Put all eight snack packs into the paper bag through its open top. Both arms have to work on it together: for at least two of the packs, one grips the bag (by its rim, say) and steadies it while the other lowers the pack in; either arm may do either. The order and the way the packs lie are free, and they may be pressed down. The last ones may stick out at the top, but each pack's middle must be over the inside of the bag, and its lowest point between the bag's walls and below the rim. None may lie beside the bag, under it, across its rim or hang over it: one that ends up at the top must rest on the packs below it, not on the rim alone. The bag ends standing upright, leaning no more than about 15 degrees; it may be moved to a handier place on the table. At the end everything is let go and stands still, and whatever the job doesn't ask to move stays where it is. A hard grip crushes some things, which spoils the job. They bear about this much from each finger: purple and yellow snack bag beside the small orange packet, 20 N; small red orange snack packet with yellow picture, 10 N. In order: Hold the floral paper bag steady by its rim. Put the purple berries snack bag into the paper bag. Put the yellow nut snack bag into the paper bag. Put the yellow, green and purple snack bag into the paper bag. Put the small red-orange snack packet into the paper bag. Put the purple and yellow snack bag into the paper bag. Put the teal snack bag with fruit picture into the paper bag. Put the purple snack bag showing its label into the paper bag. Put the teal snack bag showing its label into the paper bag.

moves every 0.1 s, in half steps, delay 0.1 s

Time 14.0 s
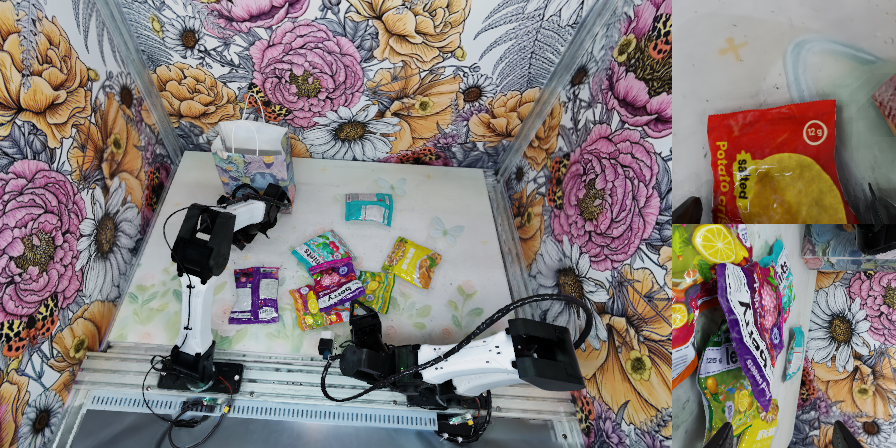C556 R522718333473536589489407534054 L434743407440574529544501590092

L490506501498498498495
L490506501498498498495
L492504501498498498495
L496504500498500498495
L502502500498502498495
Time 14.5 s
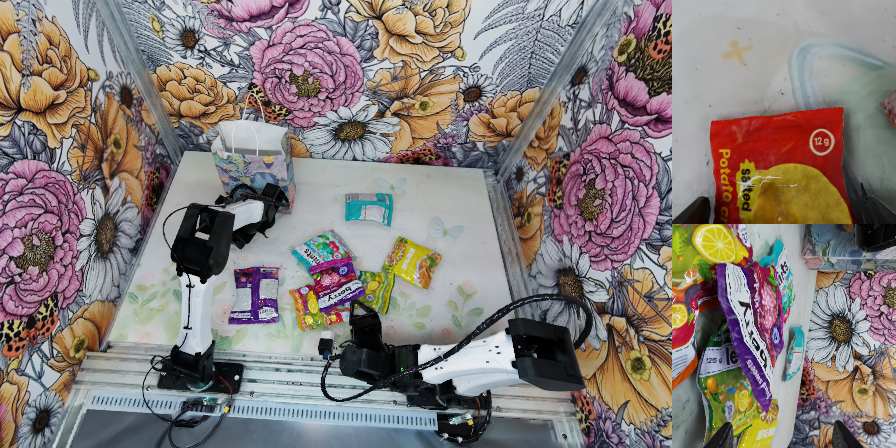C556 R522719333473536589489407534054 L433744407439574527543502590083

L504502502500502498495
L504500502500500498495
L502500500500500498495
L502500500500500498495
L502500500500500498509
